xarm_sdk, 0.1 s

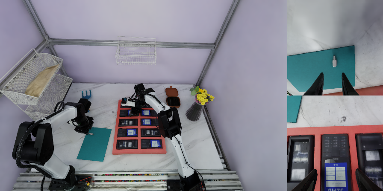R 444 30 50, -4 56 -82, 100 4 -2, 67. L 276 284 59, -2 0 -100, 98 -22 -2, 32. Camera -98 -54 862, 65 0 -76, 3 -100 3
right.set_servo_cartesian([444.1, 29.5, 50.4, -178.7, -34.4, 91.7])
right.set_gripper_position(599)
left.set_servo_cartesian([275.9, 283.7, 59.2, -179.1, 0.2, 77.5])
left.set_gripper_position(285)

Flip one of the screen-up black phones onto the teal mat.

right.set_servo_cartesian([441.1, 31.1, 42.1, -179.1, -34.5, 92.5])
right.set_gripper_position(603)
left.set_servo_cartesian([276.0, 283.7, 59.3, -179.2, 0.2, 77.5])
left.set_gripper_position(292)
